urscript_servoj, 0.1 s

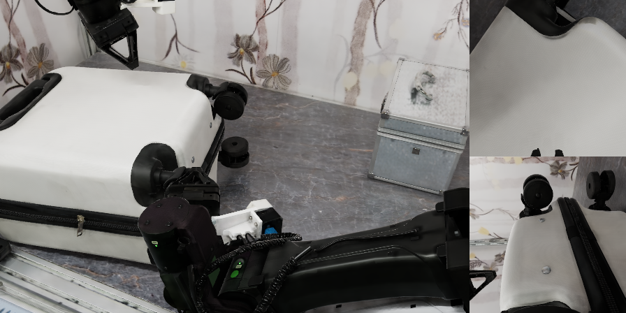R joints 96 39 6 19 71 105, 137 -110 183, 90 43 -9, -9 -1 -100, 55. L joints -41 97 115 -88 2 -3, 262 72 296, 24 -22 -95, -63 -77 2, 9. Camera -301 -367 642, 72 32 -62, 41 -91 0
servoj([1.6755, 0.6733, 0.1039, 0.3346, 1.2310, 1.8243]) # right
rq_move(108) # right
servoj([-0.7222, 1.6977, 2.0060, -1.5418, 0.0349, -0.0546]) # left
rq_move(230) # left

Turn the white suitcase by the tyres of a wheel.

servoj([1.6774, 0.6789, 0.1114, 0.3281, 1.2034, 1.8299]) # right
rq_move(139) # right
servoj([-0.6583, 1.5089, 1.8535, -1.4994, 0.0557, -0.0979]) # left
rq_move(201) # left
